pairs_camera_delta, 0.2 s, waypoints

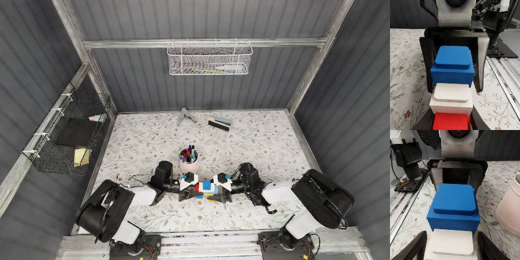R 63 261 811, -96 20 21, -2 -76 65, 63. L 24 259 814, 96 19 19, -2 76 -65, 32. Camera 889, -1 -63 -77

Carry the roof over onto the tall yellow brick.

R: position x=-1 y=-2 z=-1 rotation rx=+0.1 ry=+0.2 rz=+0.4 grip=-1 | L: position x=+0 y=+0 z=+0 grip=-14
